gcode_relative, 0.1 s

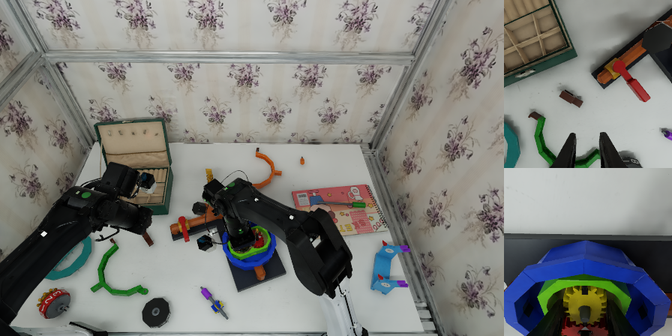R 282 -45 65, 2 -9 -100, 94 34 -1, 39. L 292 217 167, 38 -10 -92, -31 -95 -3, 22. Camera -113 -62 867, 65 -1 -76, 0 -100 2

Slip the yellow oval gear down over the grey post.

T1 G91 G1 X0.0 Y0.0 Z0.0 A0.0 B0.0 C0.0 S52.1
T2 G91 G1 X-2.8 Y14.3 Z-3.4 A0.3 B0.7 C1.6 S21.3
